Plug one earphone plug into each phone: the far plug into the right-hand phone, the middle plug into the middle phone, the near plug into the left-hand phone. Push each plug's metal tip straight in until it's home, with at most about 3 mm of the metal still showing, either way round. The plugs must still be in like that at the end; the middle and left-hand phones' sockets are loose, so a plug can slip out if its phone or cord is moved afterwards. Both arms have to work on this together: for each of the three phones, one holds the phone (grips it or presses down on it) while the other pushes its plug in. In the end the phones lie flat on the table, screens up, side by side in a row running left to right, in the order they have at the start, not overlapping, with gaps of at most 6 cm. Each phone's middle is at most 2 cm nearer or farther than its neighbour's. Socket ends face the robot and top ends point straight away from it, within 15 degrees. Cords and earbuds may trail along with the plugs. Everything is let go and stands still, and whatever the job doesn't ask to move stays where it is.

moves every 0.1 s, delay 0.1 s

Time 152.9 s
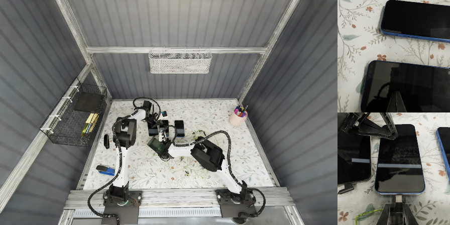C551 R489721372499559580600496504018 L488720402566574511515501401000

R502500503 L498512497498500504500
R502500503 L498512496498500504500
R502500502 L498512497498500504500
R502500502 L498512496498500504500
R502500501 L498512497498500504500
R502500501 L498512496498500504500
R502500501 L498512496498500504500
R502500501 L498512496498500504500
R502500501 L498512497498500504500
R502500501 L498512496498500504500
L498512496498500504500
R503500501500501499490 L498512496498500504500
R504500501 L498512497498500504500
R505500501500502498490 L498512497498500504500
R507500501500502497490 L498512496498500504500
R507500501500502496490 L498512496498500504500
R508500500500502496490 L498512496498500504500
R508500500500502496490 L498512496498500504500
R508500501500502496490 L498512497498500504500
R508500501500502496490 L498512497498500504500
R508500500500502496490 L498512496498500504500
R507499501500502496490 L498512496498500504500
R507499501500502496490 L498512496498500504500
R507499501500502496490 L498512496498500504500
R507499501501502497490 L498512497498500504500
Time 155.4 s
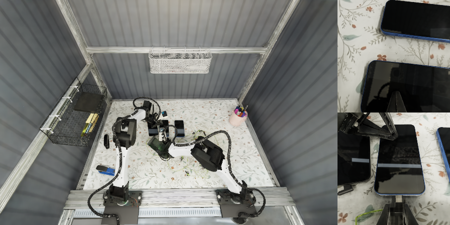C551 R489721372499560580600496504018 L488720402566574511515502401000

R506499501501502497490 L498512496498500504500
R506499501501502497490 L498512496498500504500
R505499501 L498512496498500503500
R503499501 L498512496498500503500
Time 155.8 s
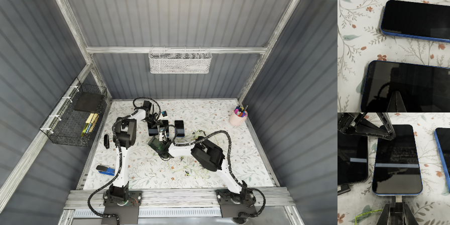C551 R490721372501560580600494503018 L488720402566574511515502401000

L498512496498500504500
L498512496498500504500
L498512496498500504500
R498500500 L497512496498500504500
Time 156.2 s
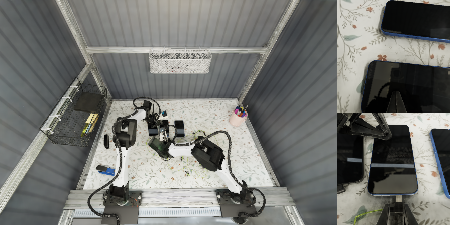C551 R492721373504559580600492502018 L488720402566574511515502401000

R497500500 L498512496498500503500
R497499500 L498511496498500503500
R497500500 L498512496498500504500
R496501500499499502490 L498512496498500504500
R495501500498499503490 L498512496498500504500
R494501500498499504490 L498512496498500504500
R493501500498498504490 L498512496498500504500
R492501500498498504490 L498511496498500503500
R491501500498498505490 L497511496498500503500
R491501500498498505490 L498512496498500504500
R491501500498498505490 L498512496498500504500
R491501500498498505490 L498512496498500504500
R491501500498498505490 L497512496498500504500
R491501500498498505490 L498512496498500503500
R491501500498498505490 L498511496498500503500
R491501500498498505490 L498511496498500504500
R491501500498498505490 L498512496498500504500
R491501500498498505490 L498512496498500504500
R491501500498498505490 L498512496498500504500
R491501500498498505490 L498512496498500504500
R491501500498498505490 L498511496498500503500
R491495493499497504490 L497512496498500503500
R491490486499497504490 L497512496498500504500
R491490486499498504490 L498512496498500504500
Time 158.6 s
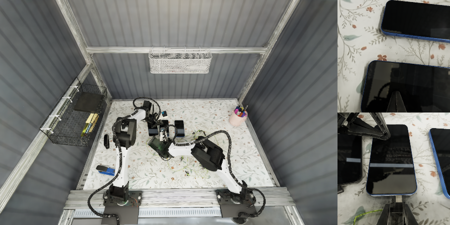C551 R492721373504560580600492501018 L488720402566574511515502401000

R490491486499497504490 L498512496498500504500
R490493489499497504490 L498512496498500504500
R490495492499497503490 L498512496498500504500
R490496493499497503490 L498511496498500503500
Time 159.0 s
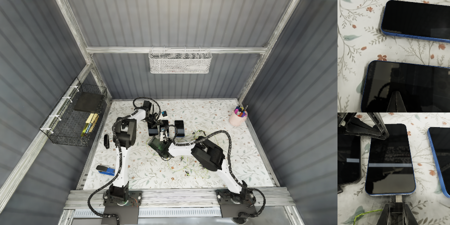C551 R492721372504560580600493500018 L488720402566574511515502401000

R489497493499496503490 L498511496498500503500
R489498494499496503490 L498512496498500504500
R488498494499496503490 L498512496498500504500
R488499495499496503490 L498512496498500504500
R488499495499496503490 L497511496498500504500
R488499495499496503490 L497511496498500504500
R488499495499496503490 L498511496498500503500
R488499495499496503490 L498511496498500503500
R489499496499496503490 L498512496498500504500
R489499496499497503490 L498512496498500504500
R490499496499497503490 L498512496498500504500
R492499497500498503490 L498511496498500504500
R494499498500499503490 L498512496498500504500
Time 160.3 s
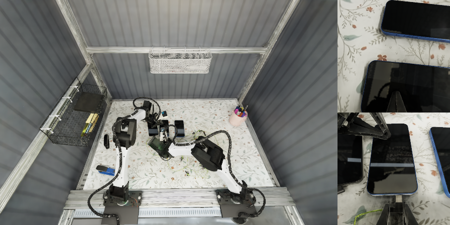C551 R492721372503560580600494501018 L488720402566574511515502401000

R496499498 L498512496498500503500
R498499498 L498511496498500503500
R498499498 L498512496498500504500
R499499498 L498512496498500504500
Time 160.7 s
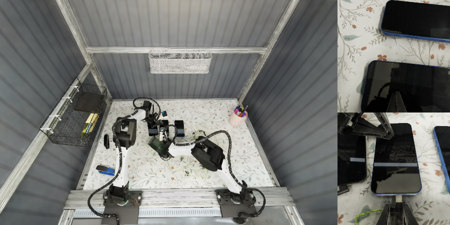C551 R490721372501561580600495502018 L488720402566574511515502401000

L498512496498500504500
L497512496498500504500
L498511496498500503500
L498512496498500503500
R502499500 L498512496498500504500
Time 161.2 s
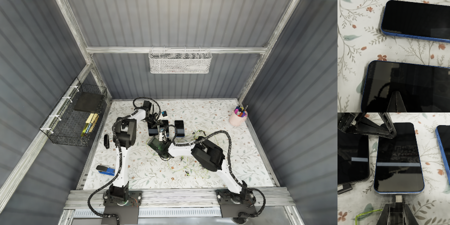C551 R490721372500561579600496503018 L488720402566574511515502401000

R503499501 L498512496498500504500
R503499502 L498512496498500504500
R503499502 L497512496498500504500
R502499501502500499490 L498512496498500504500
R501500501503500500490 L498511496498500504500
L498511496498500503500
R502500502 L497511496498500503500
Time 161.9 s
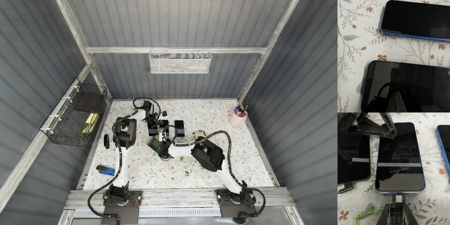C551 R489721372499560580600497503018 L488720402566574511515502401000

R502500502 L498512496498500504500
R502500502 L498512496498500504500
R503500502 L498512496498500504500
R503500502 L497511496498500504500
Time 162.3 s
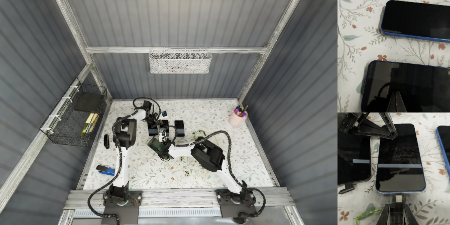C551 R489721372499559581600498503018 L488720402566574511515502401000

R503500501 L498512496498500504500
R502500501 L498512496498500503500
R502500501 L498511496498500503500
R502500501 L498511496498500504500
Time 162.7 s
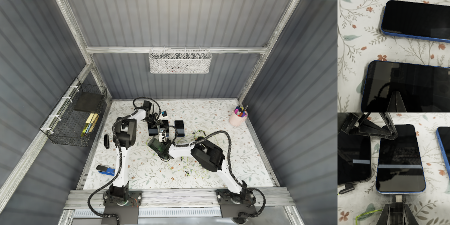C551 R489721372499559581600497503018 L488720402566574511515502401000

L498512496498500504500
L498512496498500504500
R502499500 L497511496498500504500
R502499500 L498512496498500504500
R502499500 L498511496498500503500
R502499500 L498511496498500503500
R503499500 L498512496498500504500
R503499500 L498512496498500504500
R503499500 L498512496498500504500
R503499500 L497512496498500504500
R503499500 L498512496498500504500
R502499501 L498511496498500503500
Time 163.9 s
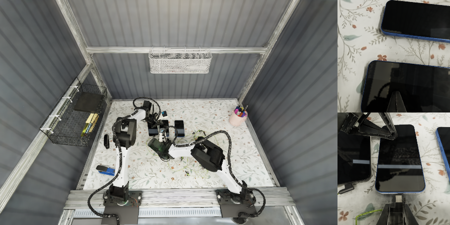C551 R489721372499558581600497503018 L488720402566574511515502401000

R502499501 L498511496498500503500
L498512496498500504500
L498512496498500504500
L498512496498500504500
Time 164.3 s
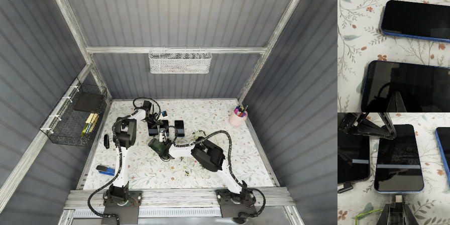C551 R490721372499559581600496504018 L488720402566574511515502401000

L497511496498500504500
L497511496498500504500
L498512496498500503500
L498512496498500503500
L498512496498500504500
R498499500 L498512496498500504500
R498499499 L498512496498500504500
R497499499 L498512496498500504500
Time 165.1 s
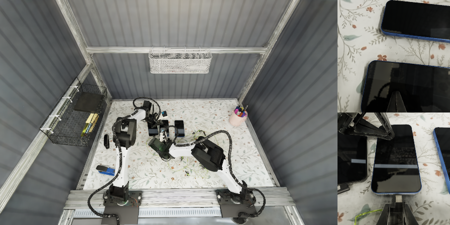C551 R491721372500559581600496503018 L488720402566574511515502401000

R497499499 L498512496498500504500
R497499499 L498511496498500503500
R497499499 L497511496498500503500
R498499499 L497512496498500504500
R498499500 L498512496498500504500
L498512496498500504500
L498512496498500504500
L498512496498500504500
L498511496498500504500
L498512496498500503500
L498511496498500503500
R498499501 L498511496498500504500
R498500502 L498512496498500504500
R498500502 L498512496498500504500
R497500502 L497512496498500504500
R496500502 L498511496498500504500
R496500502 L498511496498500504500
R496500502 L498512496498500503500
R496500502 L497511496498500503500
R497501502 L498512496498500504500
R499503501 L498512496498500504500
R499503501 L498512496498500504500
